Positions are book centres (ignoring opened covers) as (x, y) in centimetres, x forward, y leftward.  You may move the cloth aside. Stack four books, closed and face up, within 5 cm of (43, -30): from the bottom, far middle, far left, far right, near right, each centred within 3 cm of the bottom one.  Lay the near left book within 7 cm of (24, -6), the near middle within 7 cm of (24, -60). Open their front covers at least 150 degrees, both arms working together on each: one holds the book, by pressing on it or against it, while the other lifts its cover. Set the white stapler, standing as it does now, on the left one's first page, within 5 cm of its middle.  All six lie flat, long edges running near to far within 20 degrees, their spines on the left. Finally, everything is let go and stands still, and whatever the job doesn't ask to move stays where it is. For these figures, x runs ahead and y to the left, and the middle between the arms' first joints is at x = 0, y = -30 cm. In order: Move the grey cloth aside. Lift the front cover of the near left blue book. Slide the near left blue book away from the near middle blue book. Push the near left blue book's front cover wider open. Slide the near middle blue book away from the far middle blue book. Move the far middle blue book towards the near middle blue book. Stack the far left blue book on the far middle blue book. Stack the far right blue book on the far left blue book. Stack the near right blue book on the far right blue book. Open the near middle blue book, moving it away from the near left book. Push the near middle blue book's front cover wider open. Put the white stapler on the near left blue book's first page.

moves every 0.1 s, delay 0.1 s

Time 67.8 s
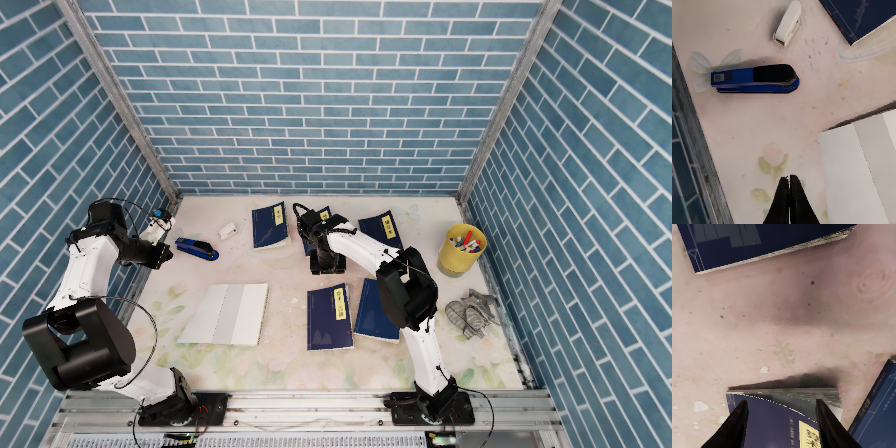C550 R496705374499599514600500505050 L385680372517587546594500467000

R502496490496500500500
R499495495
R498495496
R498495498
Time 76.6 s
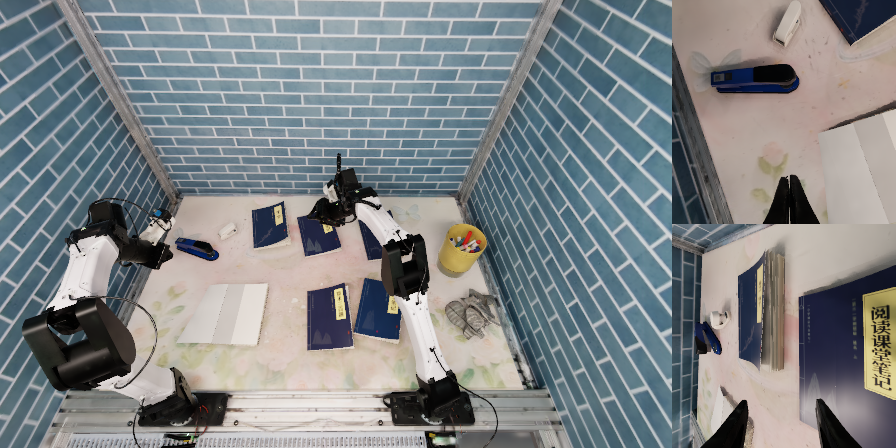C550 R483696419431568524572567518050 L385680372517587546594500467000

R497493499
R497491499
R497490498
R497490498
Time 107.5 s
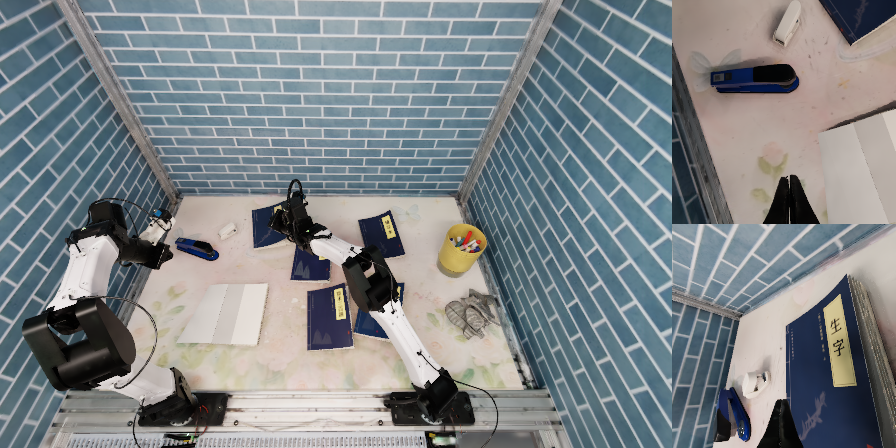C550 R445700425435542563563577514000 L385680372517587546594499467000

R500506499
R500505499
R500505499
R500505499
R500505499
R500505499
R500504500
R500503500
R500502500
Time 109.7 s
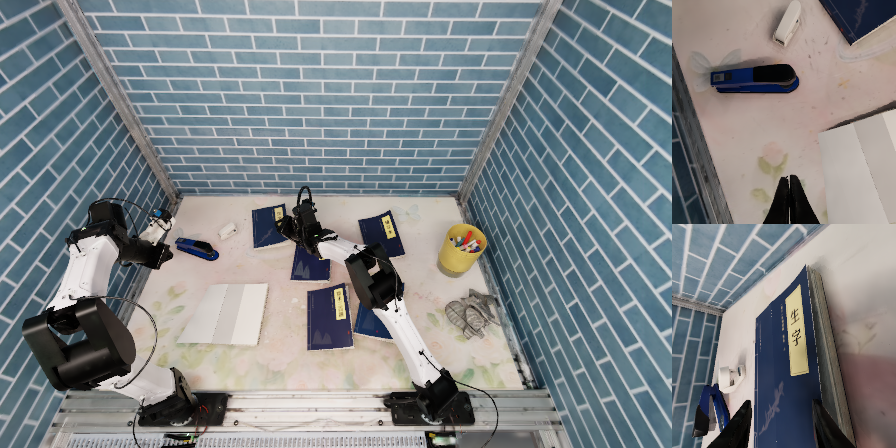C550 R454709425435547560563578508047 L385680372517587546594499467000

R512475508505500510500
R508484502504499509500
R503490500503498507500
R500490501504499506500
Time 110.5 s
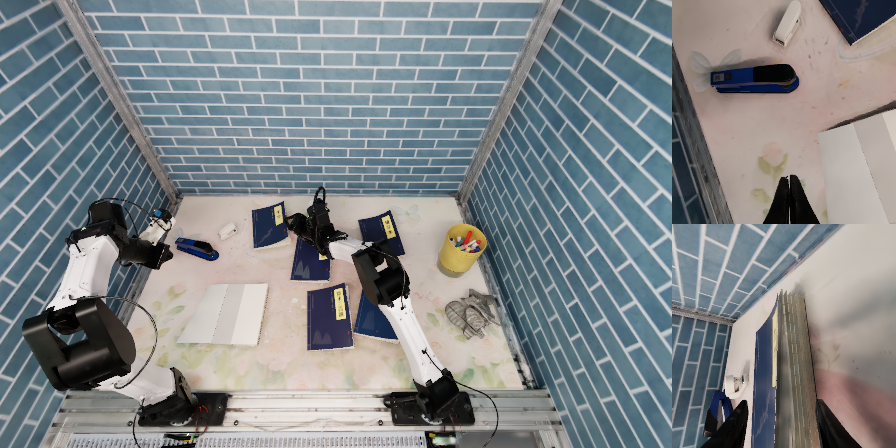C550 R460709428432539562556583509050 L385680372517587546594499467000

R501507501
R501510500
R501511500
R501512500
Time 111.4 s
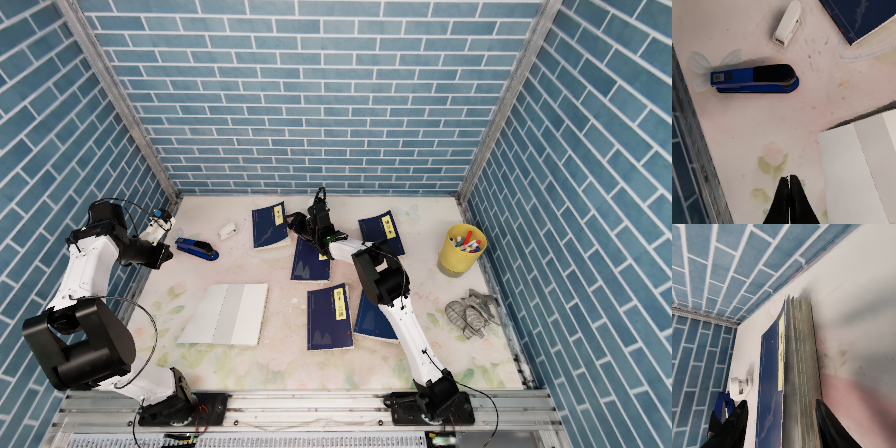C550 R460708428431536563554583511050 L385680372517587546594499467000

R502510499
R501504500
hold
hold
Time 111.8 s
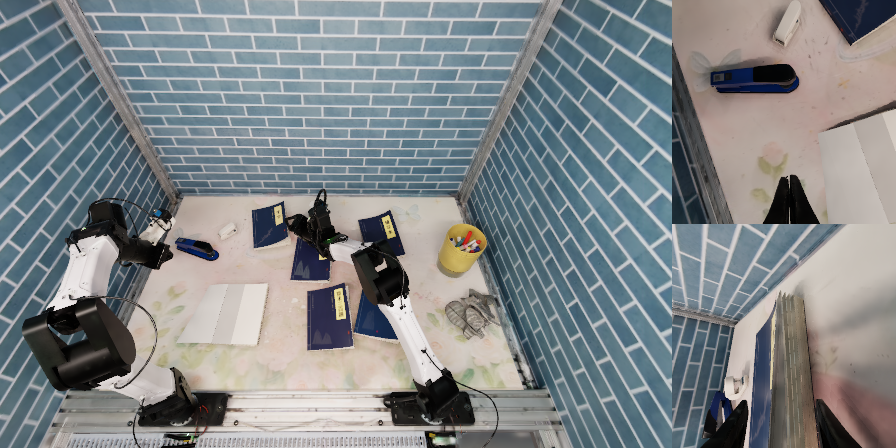C550 R460710428431537563554584510050 L385680372517587546594499467000

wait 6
R496501499
R492501498
R489501497
R487501498
R485500497
R483499496
R482498494
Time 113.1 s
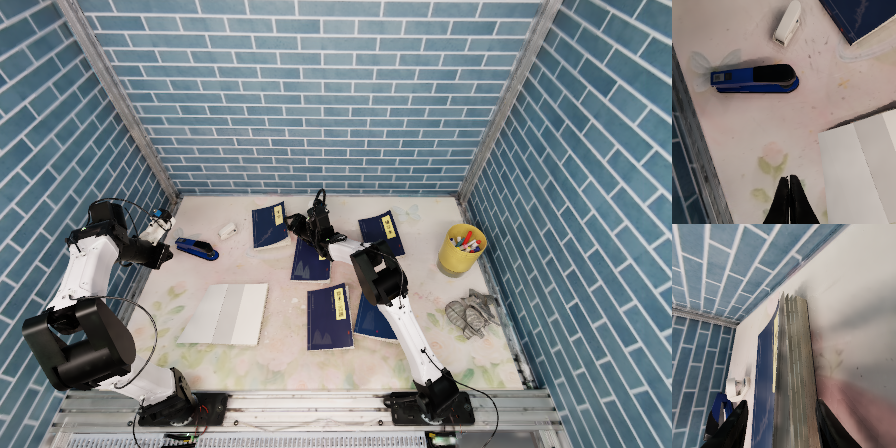C550 R459710428431536563553584511050 L385680372517587546594499467000

R482497494
R483495494
R483493495
R484491496
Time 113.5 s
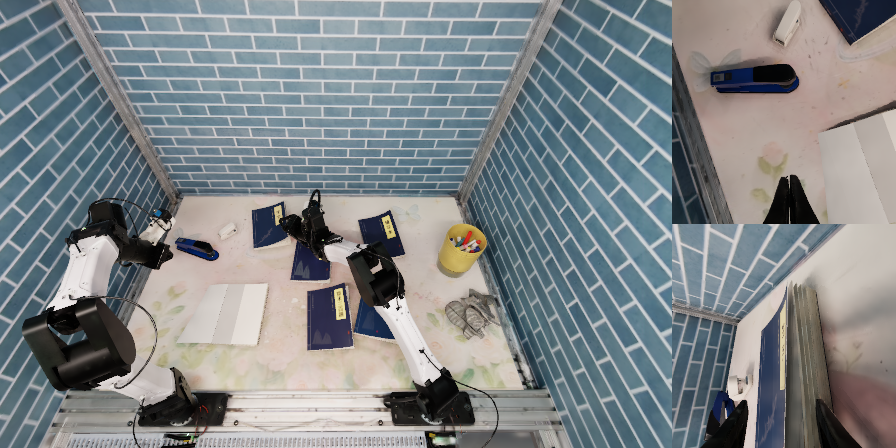C550 R455710427431536562553584511050 L385680372517587546594499467000

R484488496
R486484497
R488479499
R491480500
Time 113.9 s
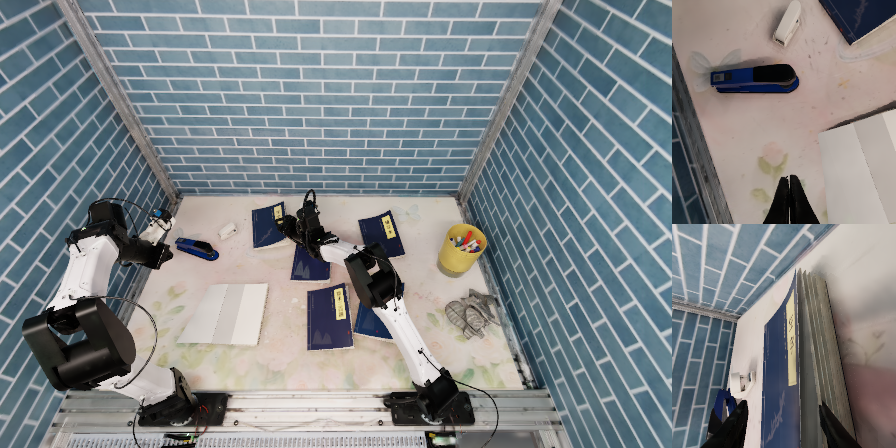C550 R452709426431538561554584510050 L385680372517587546594499467000

R493482501
R494484500
R493482500
R493482501
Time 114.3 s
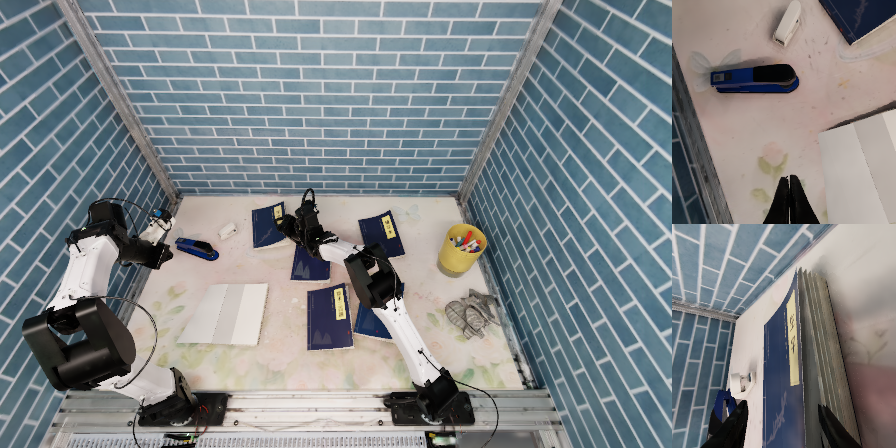C550 R451709426431539561555583508050 L385680372517587546594499467000

R493482501503500501500
R494483500503500502500
R496486500
R498489500
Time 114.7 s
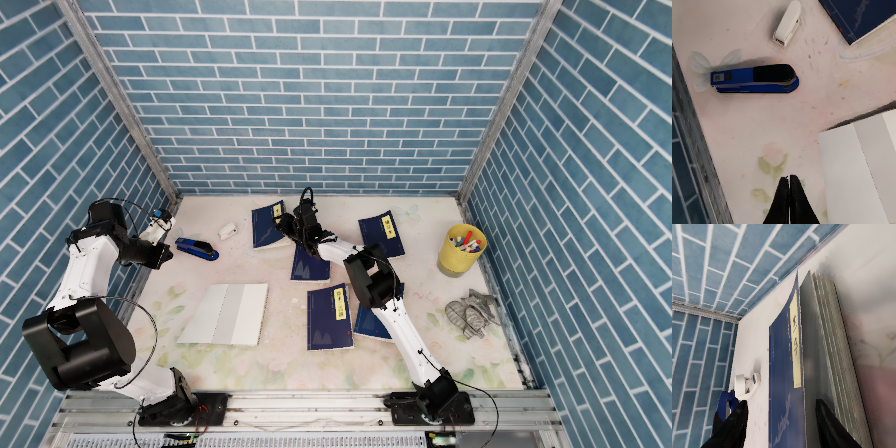C550 R450707426432538562555583509050 L385680372517587546594499467000

R498490500
R499490500
R499490501
R499490500
R499491500
R499491500
R499491500
R499491500
R499493500
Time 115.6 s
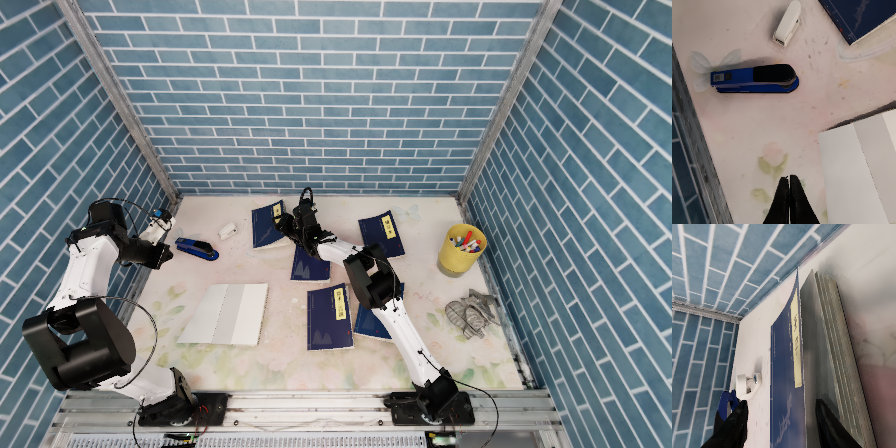C550 R450706426431538562554583509050 L385680372517587546594499467000

R500496500
hold
R502503501
R502504501
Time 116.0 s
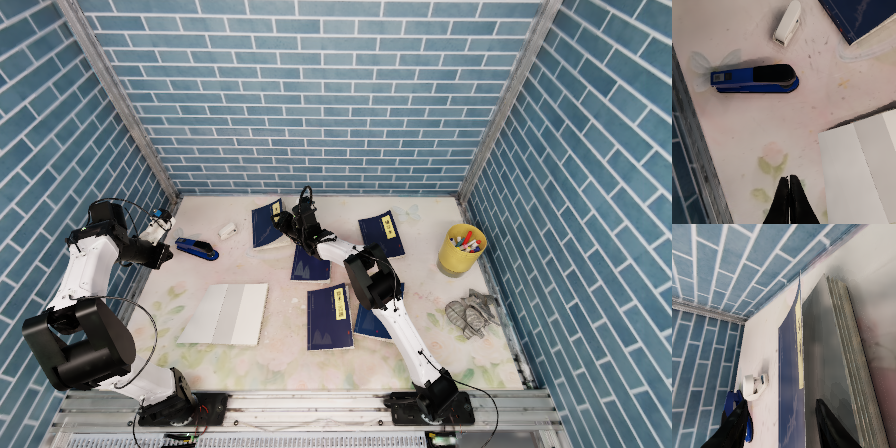C550 R449704426431536563553584511050 L385680372517587546594499467000

R502503501
R502503501
R502503501
R502503501
R502503501
R502503501
R501503500
R501503500
R498496499500500497500
R495489498500500494500
R491482498501500492500
R487476497503500491500
R484478495503500491500
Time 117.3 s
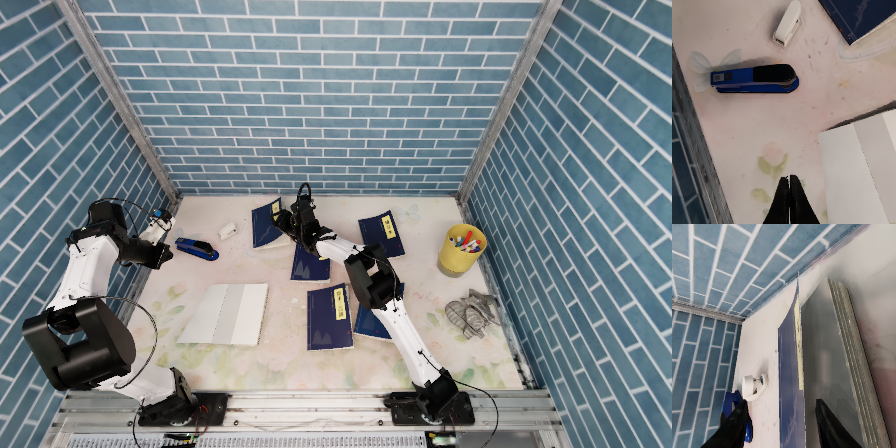C550 R449702426432539563556582510050 L385680372517587546594499467000

R484485493502500490500
R488493494500500492500
R492503495499500493500
R497513497498501494500
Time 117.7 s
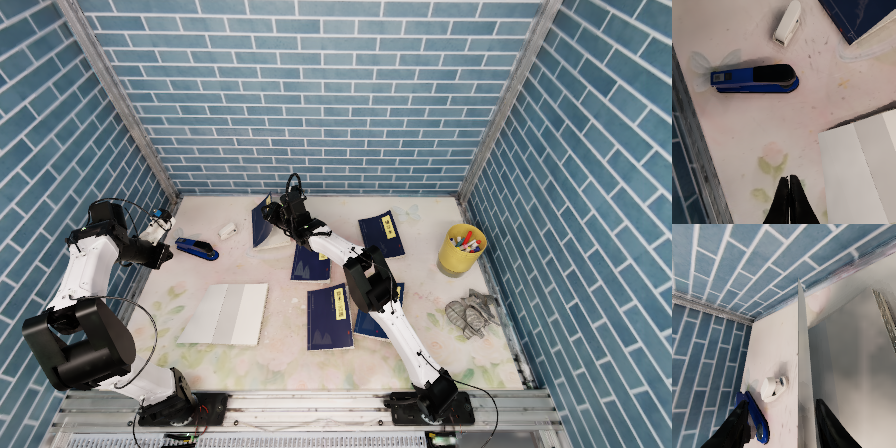C550 R443692425433539564559579514050 L385680372517587546594499467000

R500519498498501494500
R499518498498500495500
R498517497498500496500
R498516498498500496500
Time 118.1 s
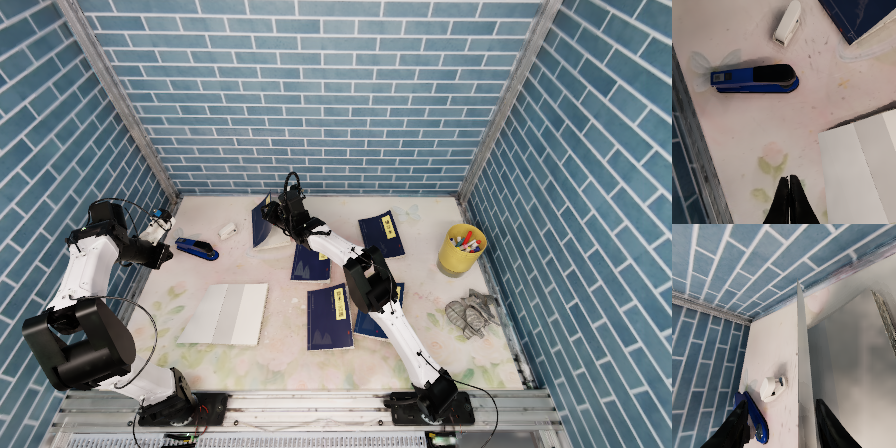C550 R444692425435540564561578513050 L385680372517587546594499467000

R497516498499500497500
R497514498499500497500
R497515498
R498514499
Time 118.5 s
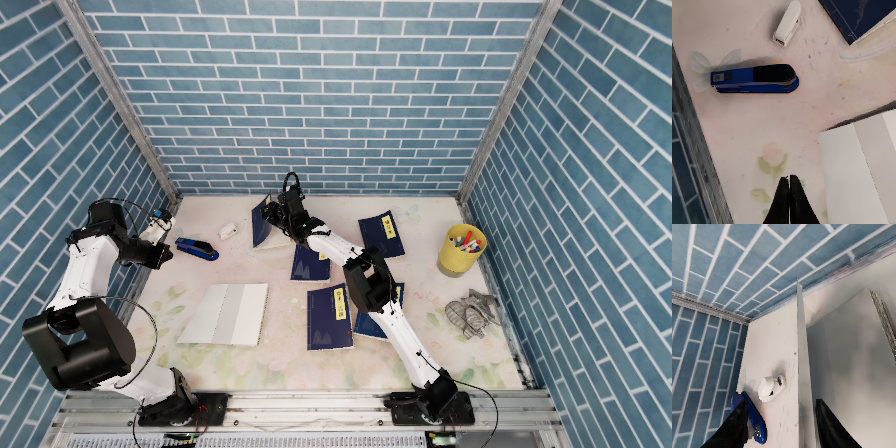C550 R443692425435541564562577513050 L385680372517587546594499467000

R499512499
R500507500
hold
R500497500
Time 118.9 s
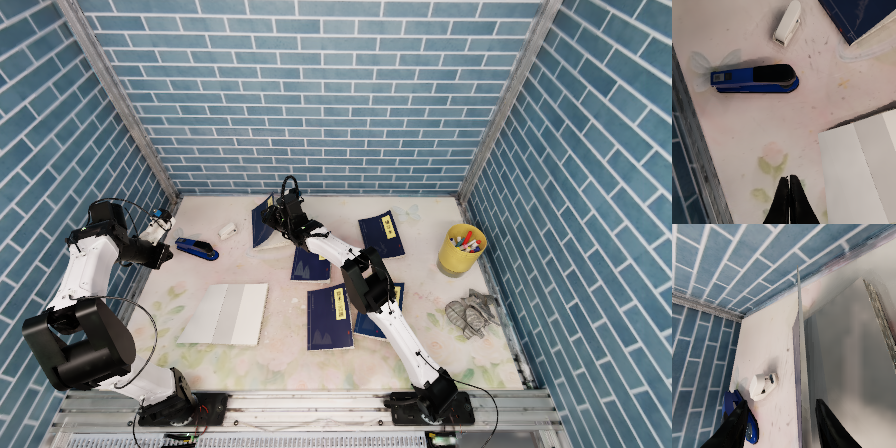C550 R443696425436544563564576512050 L385680372517587546594499467000

R500497500
R500497500
R500497500
R500497500
R500497500
R500497500
R500497500
R500497500
R502500501500500501460
R503503501500500501460
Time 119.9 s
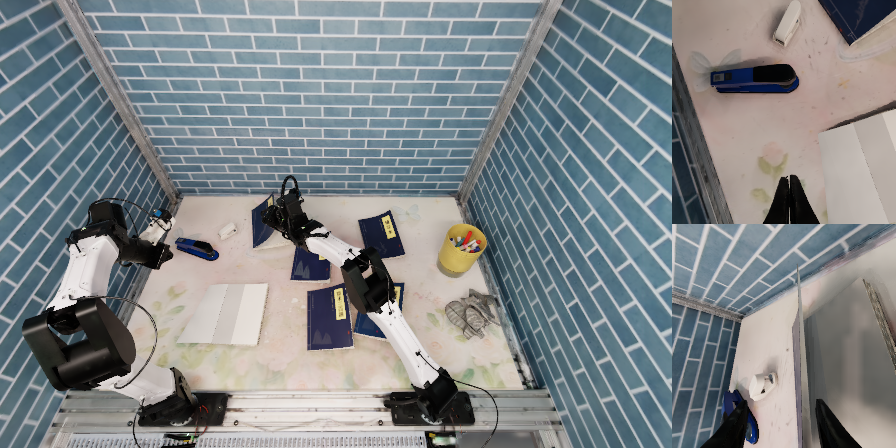C550 R443696425436544563564576512041 L385680372517587546594499467000

R505506501500500501469
R507509501500500500489
R507506502
R508502504
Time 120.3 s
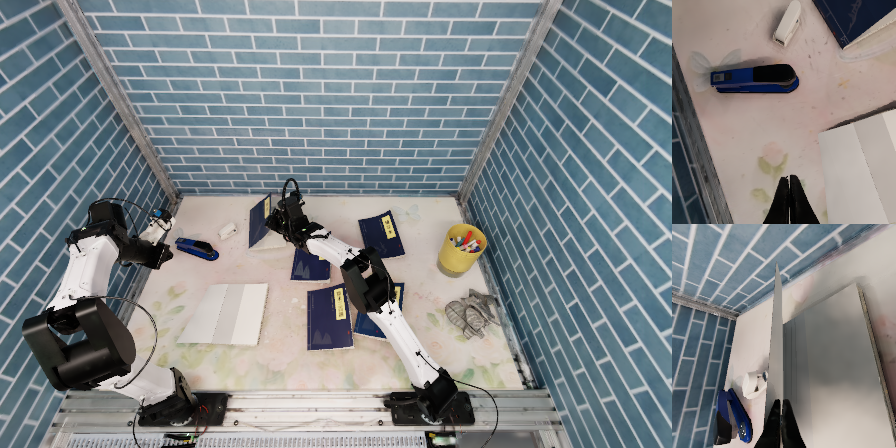C550 R444700424437545563565575511003 L385680372517587546594499467000

R506499504
R507498504
R507498504
R507499503
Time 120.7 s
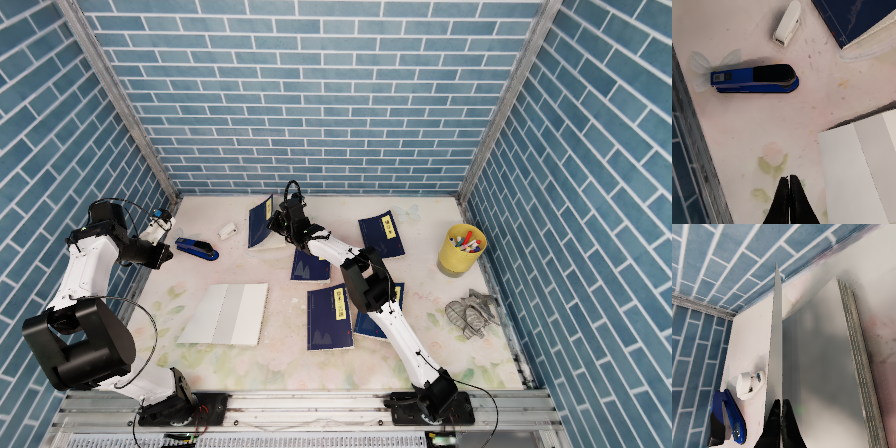C550 R445702424437545563564576511003 L385680372517587546594499467000

R506498502
R506498502
R506498502
R506498502
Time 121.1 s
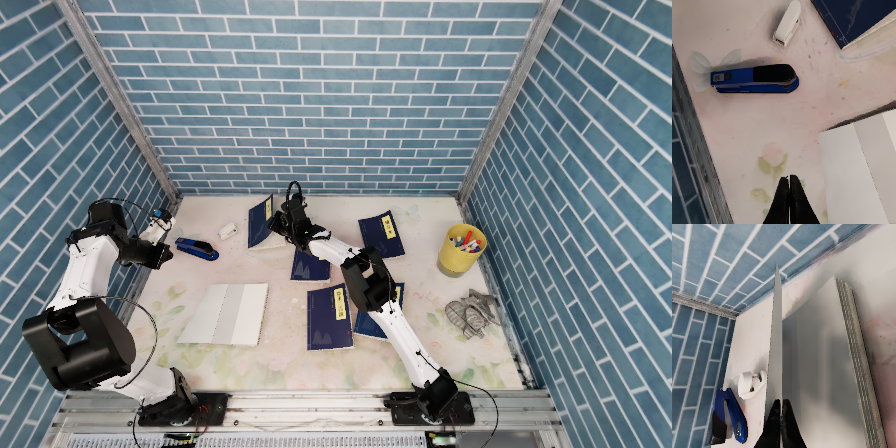C550 R445702425435543563563577512003 L385680372517587546594499467000

R507498502
R506498502
R504498501
R504498501
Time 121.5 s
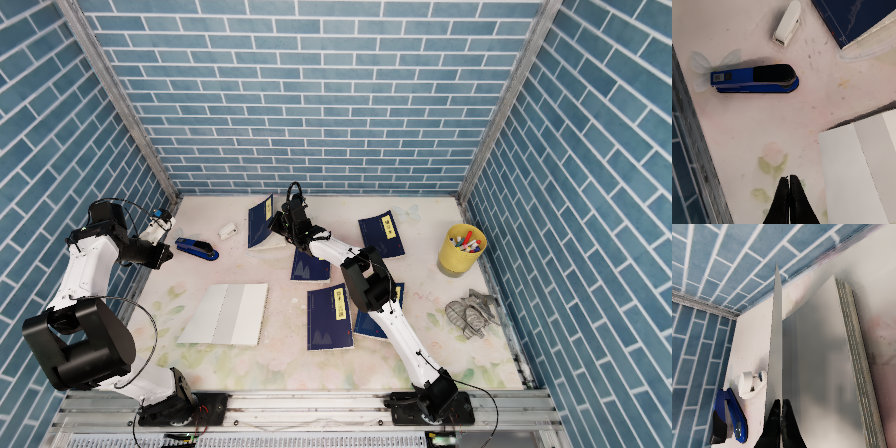C550 R445702424435543563563577513003 L385680372517587546594499467000

R504498501
R503498500
R503498501
R503499501
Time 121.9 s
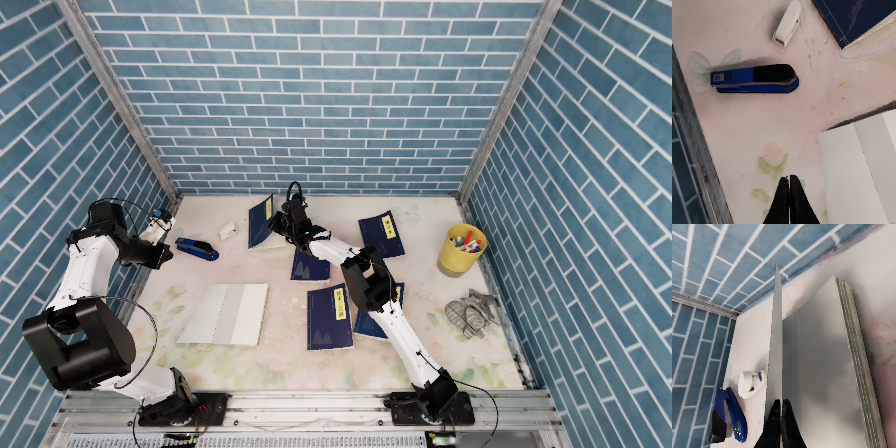C550 R445702424435543563563576513003 L385680372517587546594499467000

R502499501
hold
hold
hold
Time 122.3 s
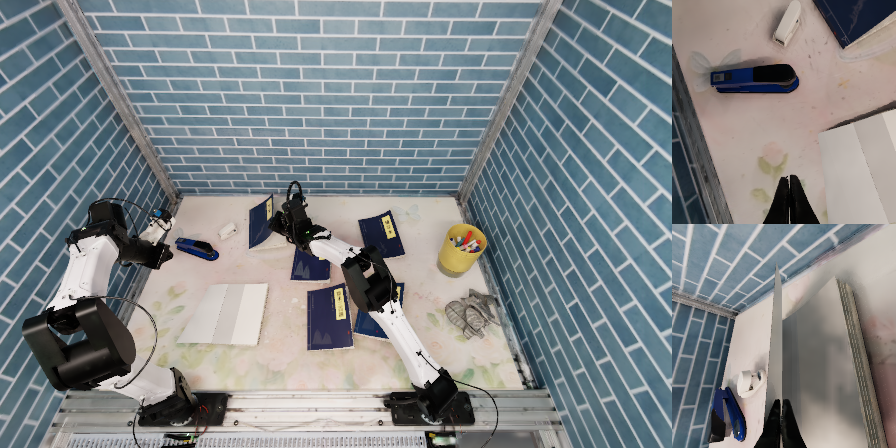C550 R445702424435544563564576513003 L385680372517587546594499467000

R508479503500500501498
R515458504500500502498
R524441505500500503498
R527426506501500506498
R530423503502499507498
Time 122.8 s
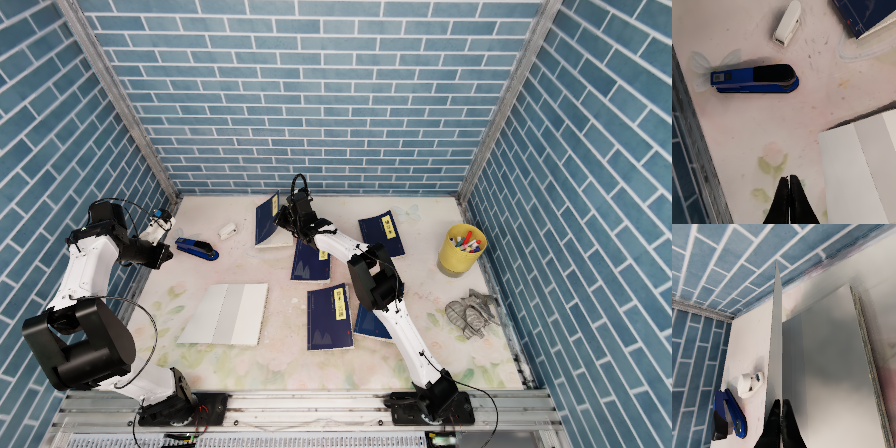C550 R452695426438547563566574509003 L385680372517587546594499467000

R531428499502498507498
R532440490501497506498
R532447483500497505498
R527457475500498505498
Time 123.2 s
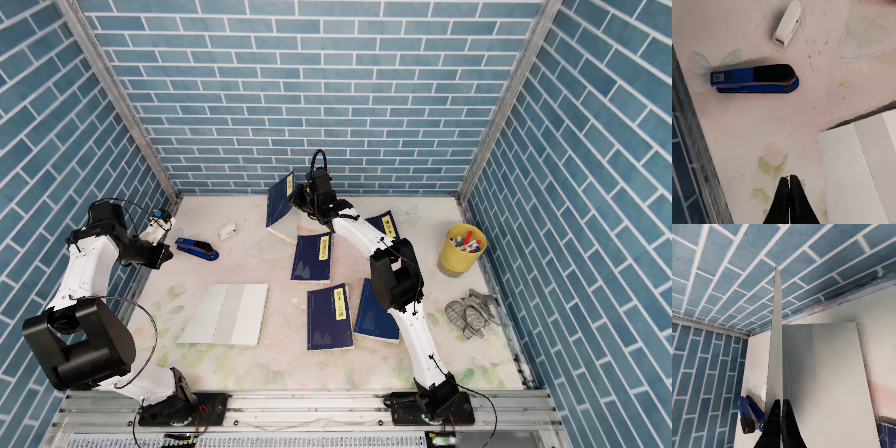C550 R465676428440544566565576508003 L385680372517587546594499467000

R521462472501498505498
R517466472502498505498
R516470472503498506498
R518471472504499507498
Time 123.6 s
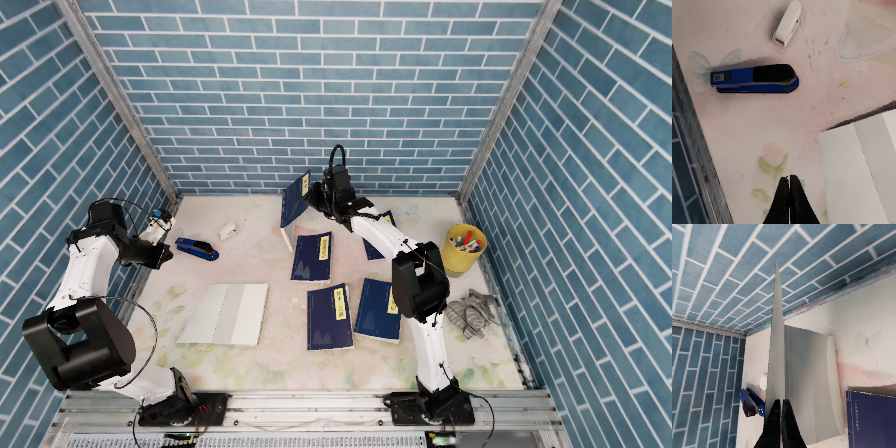C550 R480668420443548567566575503003 L385680372517587546594499467000

R518471474506500507498
R519472476507501508498
R519475477507501508498
R519478477507502508498
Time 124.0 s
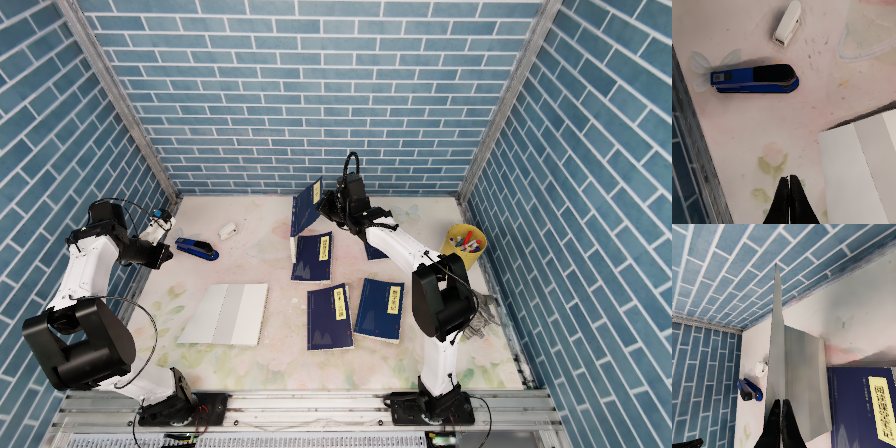C550 R490666409445549568567574500003 L385680372517587546594499467000

R520479477507502508498
R521480477507502507498
R521481477506503507498
R521482477506503507498
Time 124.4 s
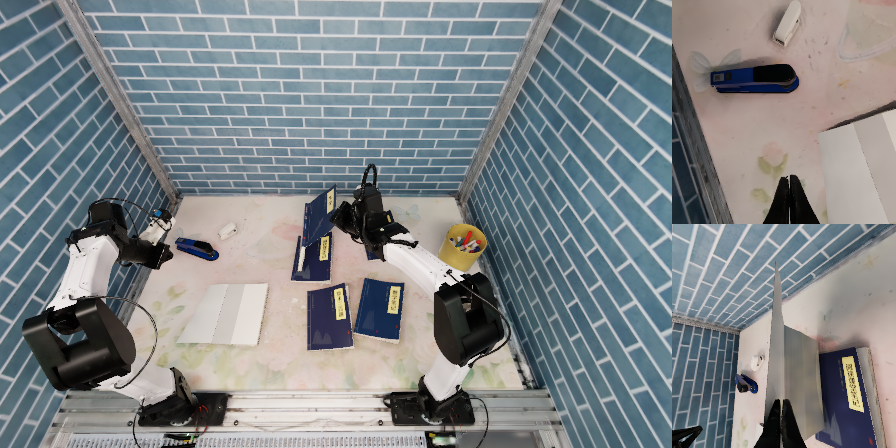C550 R500666399448548570567575498003 L385680372517587546594499467000

R522483477506503507498
R522483479506503507498
R511492489506502507498
R499500498505500507498
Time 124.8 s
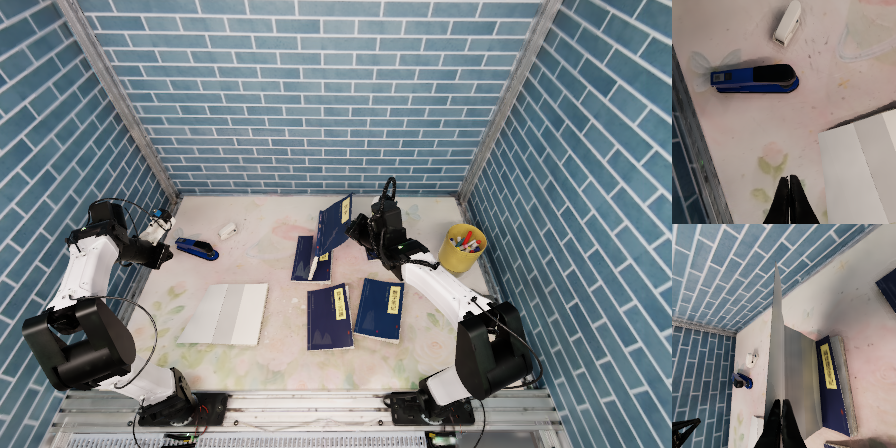C550 R511666389451547573566575496003 L385680372517587546594499467000

R490509505505499507498
R488514507504498506498
R474513507504498506498
R459511508503498506498
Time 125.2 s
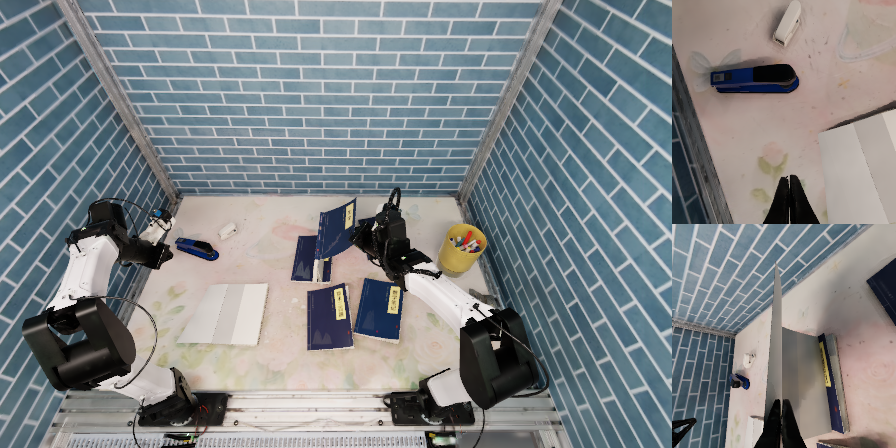C550 R512670388451545575565576497003 L385680372517587546594499467000

R457511507502499505498
R459520506
R464529507
R464536507
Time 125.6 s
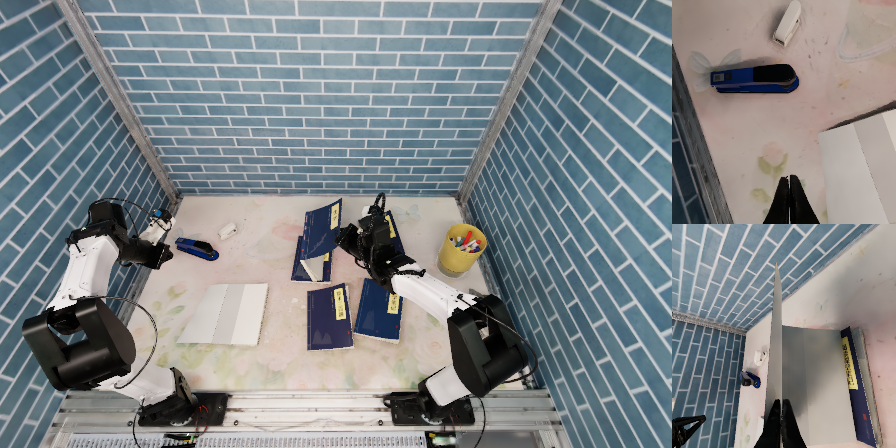C550 R500671388447540575561579501003 L385680372517587546594499467000

R465542506499502498498
R478550506498503496498
R490554506498504496498
R498553504498503496498
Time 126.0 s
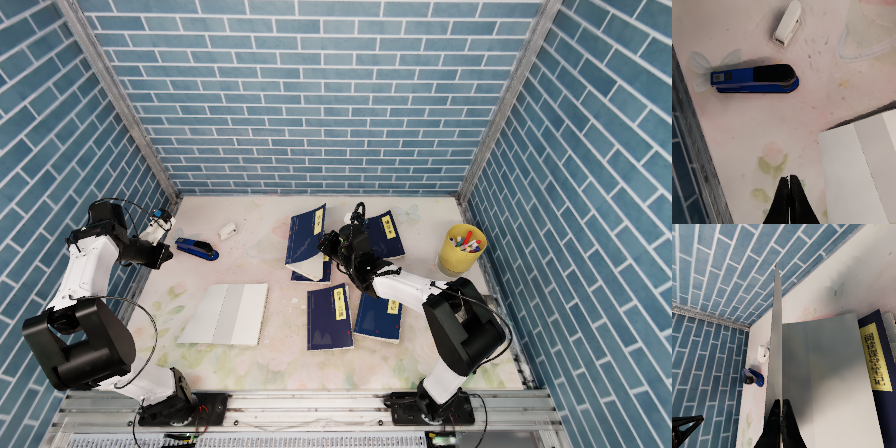C550 R490680388445539574560580502003 L385680372517587546594499467000

R498540504
R492520506504500502498
R490507508506500505498
R489505507505499506498
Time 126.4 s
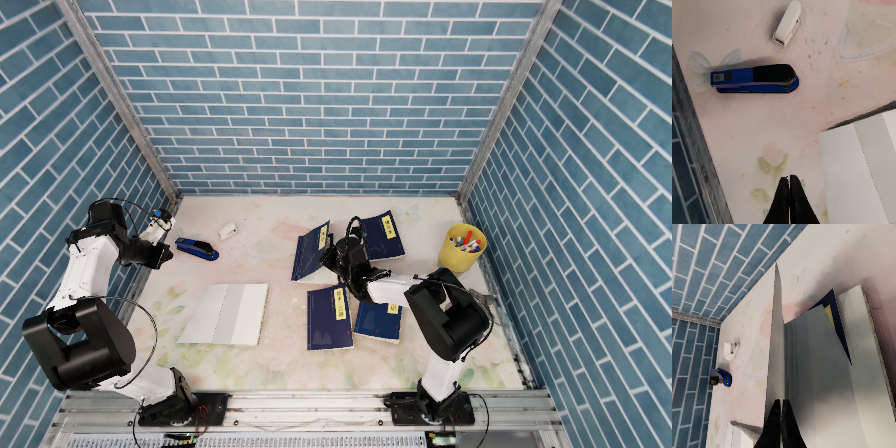C550 R492695388451547574566575496003 L385680372517587546594499467000

R489505506504499505498
R490504505503499505498
R490506504503499504498
R490508503502499504498
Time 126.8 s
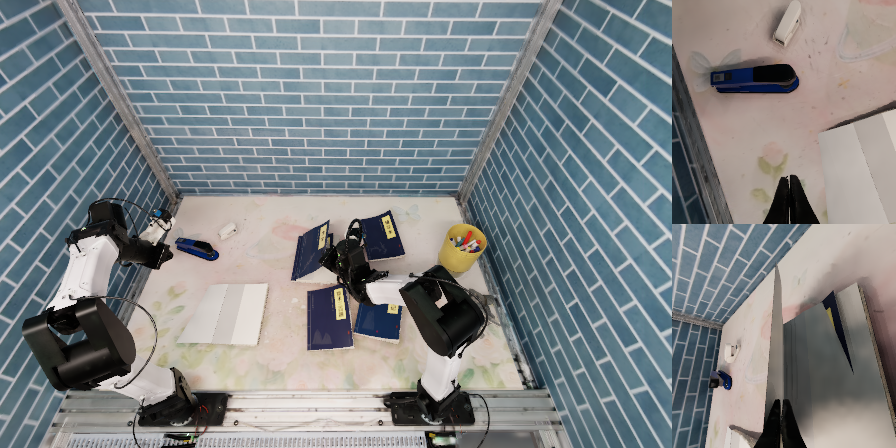C550 R492696389451544575565576497003 L385680372517587546594499467000

R490511503502499504498
R491512502502498504498
R491509502502498504498
R490506502502498503498
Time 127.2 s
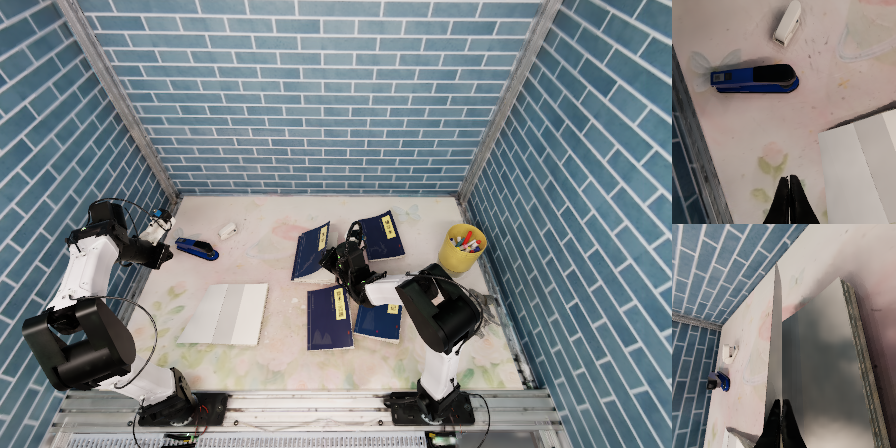C550 R492699389451544575564577497003 L385680372517587546594499467000

R490503502502498503498
R490503502502498503498
R490503502502498503498
R490503502502498503498
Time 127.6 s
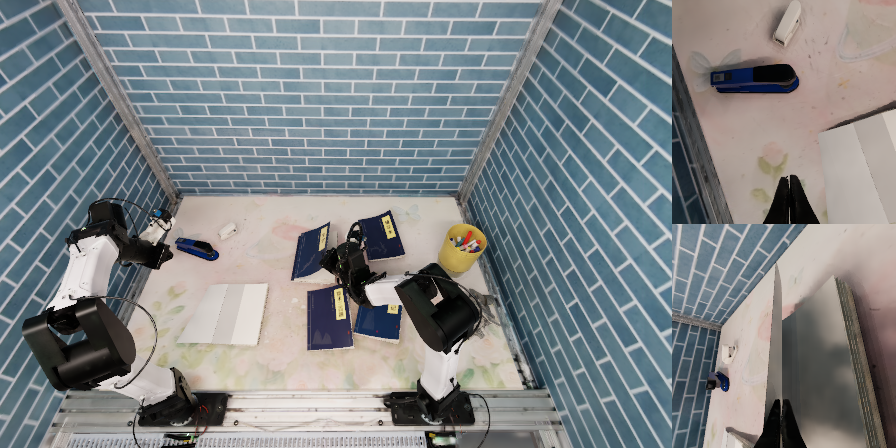C550 R492699389451543575564577498003 L385680372517587546594499467000

R492503502501498503498
R494502501
R496501500
R497501499
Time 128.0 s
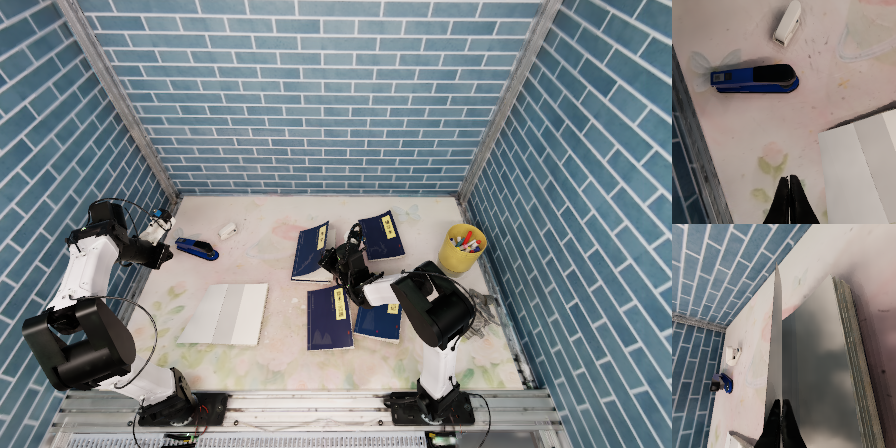C550 R491699390449541576562579499003 L385680372517587546594499467000

R497501499
R498501499
R498501499
R498501499
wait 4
R501503499500500499528
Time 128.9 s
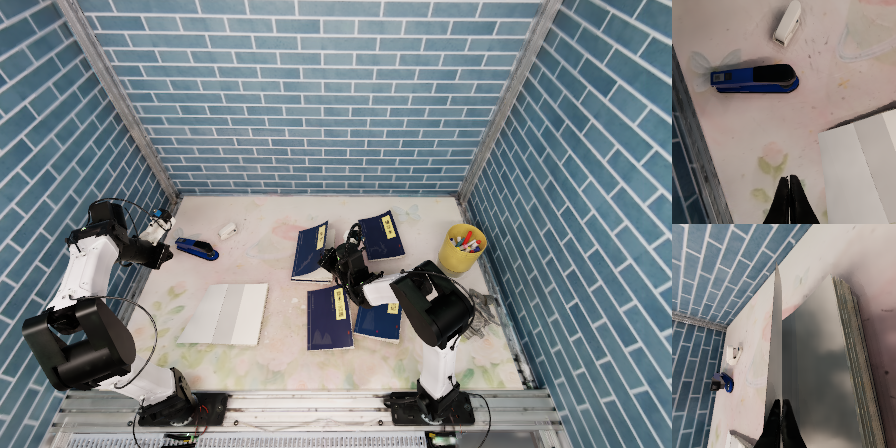C550 R490700390449540576562579499003 L385680372517587546594499467000

R503506499500500499528
R513509499500500500520
R524511499
R537507495
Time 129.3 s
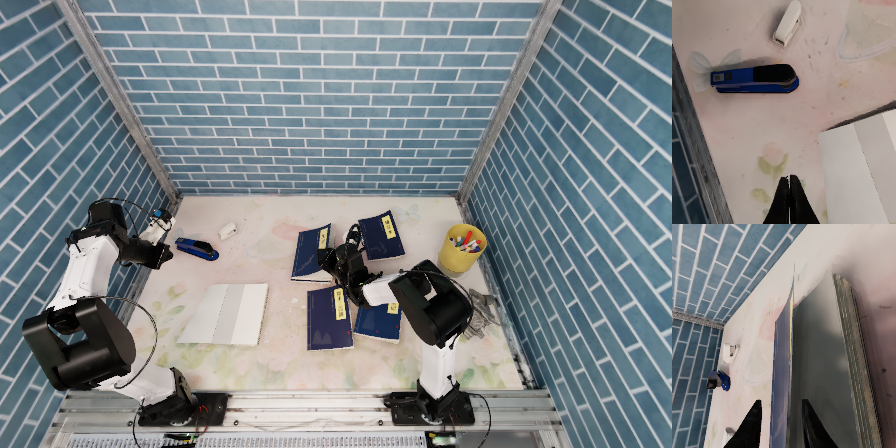C550 R490702389448542575563578500030 L385680372517587546594499467000

R546500493
R541490491502501502500
R543465489505500503500
R547449488506499504500
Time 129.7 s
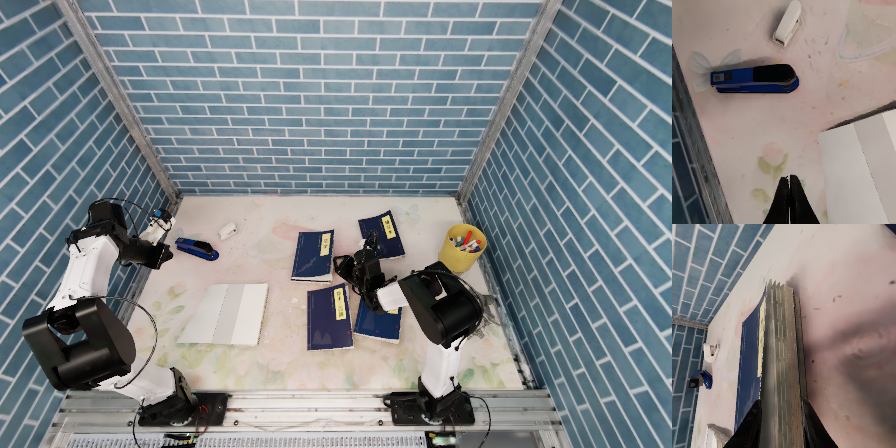C550 R504707387451546574564577495030 L385680372517587546594499467000

R543440489505499503500
R533440491
R515466491498497499500
R505487492496497499500
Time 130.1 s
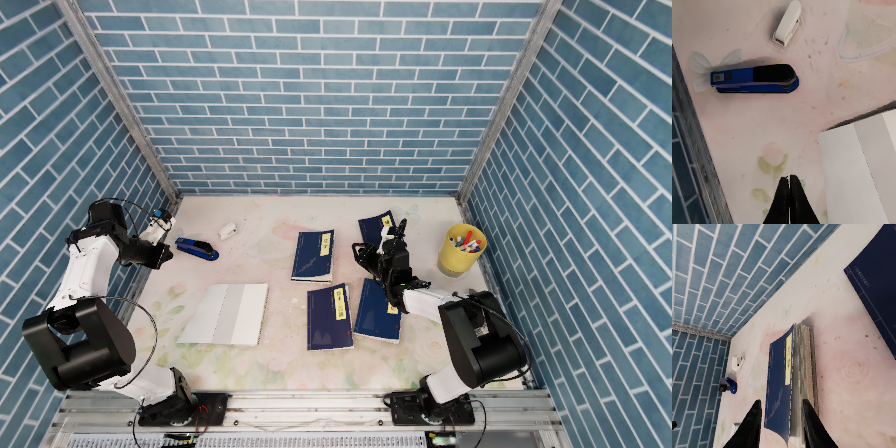C550 R517686386450537578561579501030 L385680372517587546594499467000

R503503493495498499500
R504506494496500499500
R505501497
R505498498
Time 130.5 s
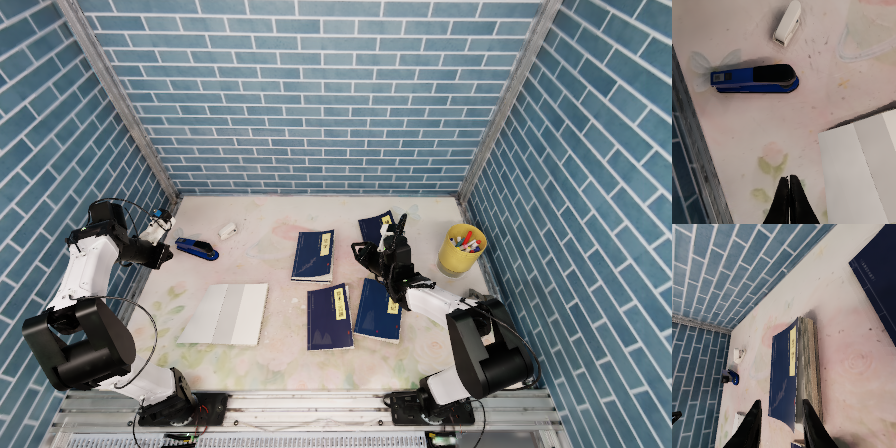C550 R516686384448541575562578500030 L385680372517587546594499467000

R504496499
R503495499
R502496499
R502499499
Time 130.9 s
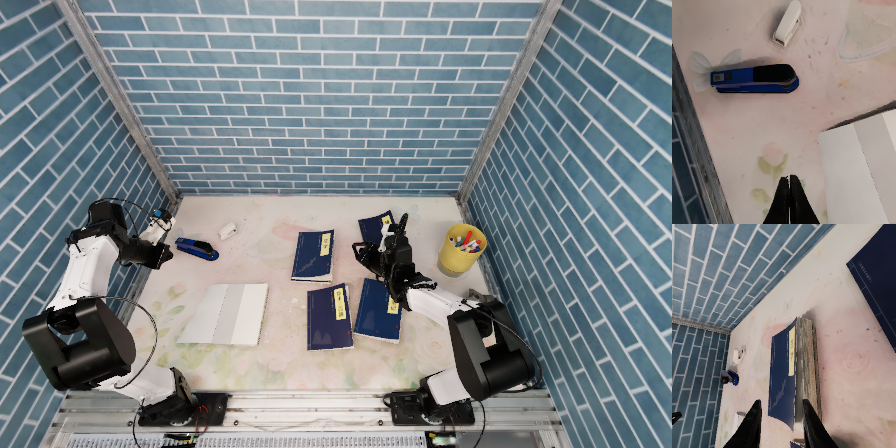C550 R517685384449541575562578500030 L385680372517587546594499467000

R501501499
R501502499
hold
hold
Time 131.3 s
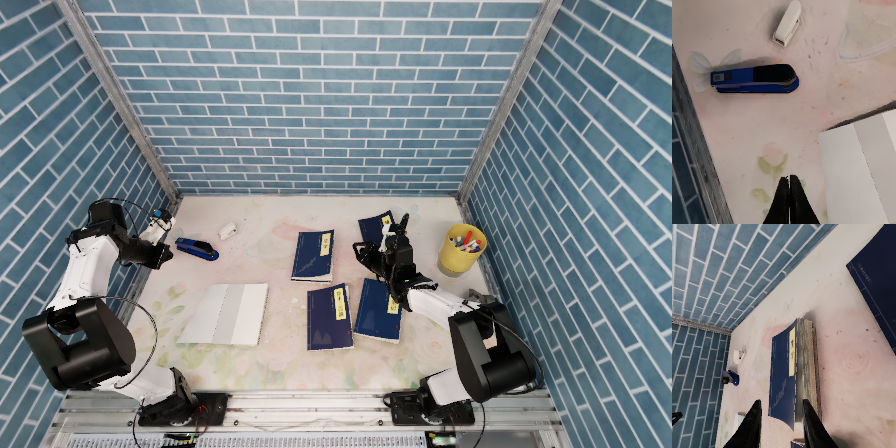C550 R517685384449541575562578499030 L385680372517587546594499467000

hold
hold
hold
R504500502499496497536 L515501503501499499500
R508501503497493493536 L530502506501498498500
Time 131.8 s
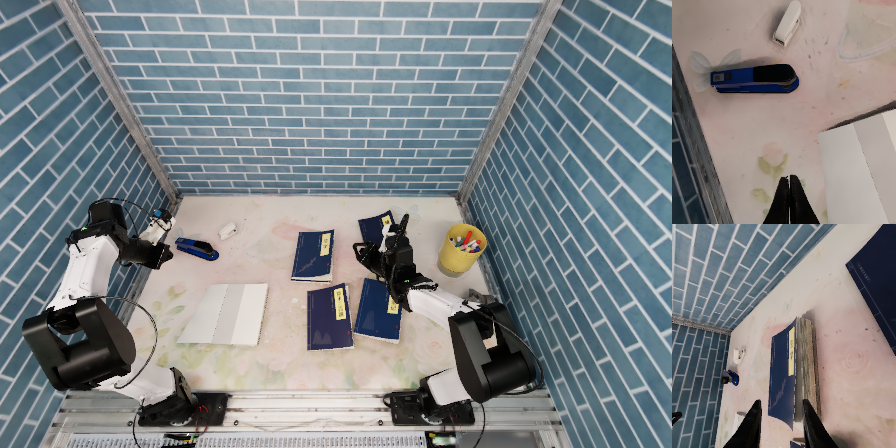C550 R517685384449541575562578499039 L385680372517587546594499467000

R510501505496489490519 L542503508501497497500
R508499506496486488500 L543501508502495497500
R506502504495484487500 L538498510504493498500
R505510501493484486500 L537498511504492498500
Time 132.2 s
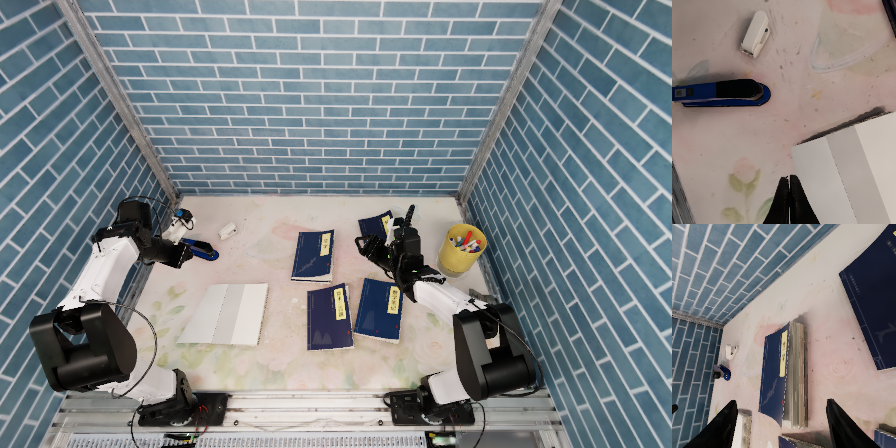C550 R522683386447546571568573503065 L400683374521587545593496465000

R506515498491484485500 L537499512504491498500
R506516497490484485500 L537499513505491498500
R508514498491484486500 L536499513505490498500
R508513498491484486500 L536498513505490497500
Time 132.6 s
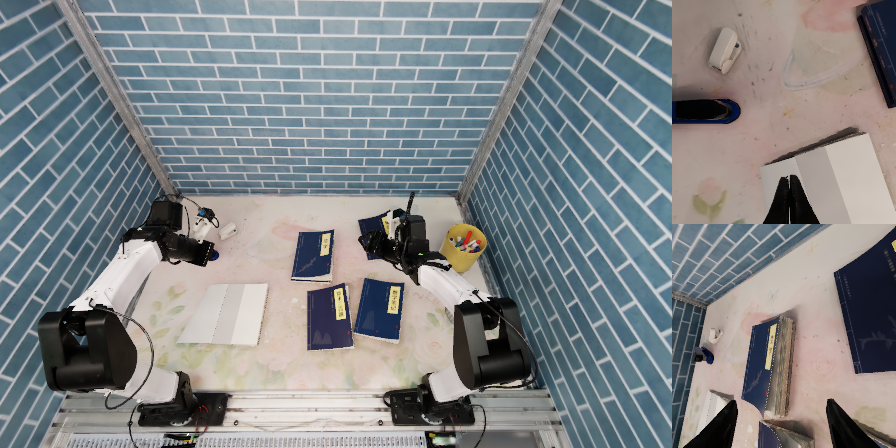C550 R525684388446557562577564508065 L414684376522586546594493467000

R509514497490483486500 L536497515505490497500
R508514497490483486500 L536498515505490497500
R509514497490483487500 L536501515504490497500
R509514495490484487500 L536505516503490497500
